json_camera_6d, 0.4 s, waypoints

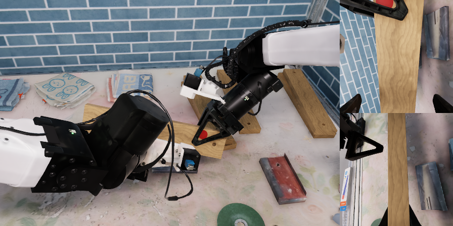R 58 54 605, -72 67 16, 2 -21 98, 18. L -48 43 563, 19 -16 97, -20 96 20, 93. Camera 561, 3 -75 -66
{"right": {"position": [0.058, 0.054, 0.605], "rotation": [-0.689, -0.711, -0.142, 0.017, -0.212, 0.977], "gripper": 0.018}, "left": {"position": [-0.048, 0.043, 0.563], "rotation": [0.961, 0.232, -0.150, -0.201, 0.959, 0.199], "gripper": 0.093}}

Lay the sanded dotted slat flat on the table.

{"right": {"position": [0.058, 0.052, 0.604], "rotation": [-0.687, -0.711, -0.150, 0.016, -0.221, 0.975], "gripper": 0.000}, "left": {"position": [-0.040, 0.037, 0.594], "rotation": [0.962, 0.229, -0.150, -0.196, 0.958, 0.209], "gripper": 0.093}}
